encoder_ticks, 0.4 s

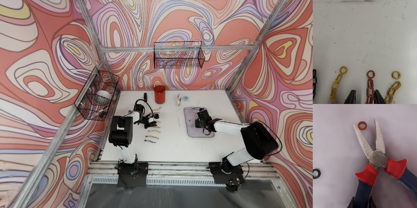R joints 25 88 39 -9 15 22, 326 -199 32, 57 -2 -82, -3 -100 1, 16. L joints -5 100 53 -29 44 76, 312 156 50, 11 -71 -70, -99 -9 -7, 22. Camera -154 115 880, 63 3 -78, 0 -100 -4
2337,3049,2490,1940,2224,2299,16,1989,3182,2651,1714,2549,2915,22

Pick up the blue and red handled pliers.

2341,3058,2469,1976,2225,2297,9,1991,3205,2720,1660,2546,2918,22
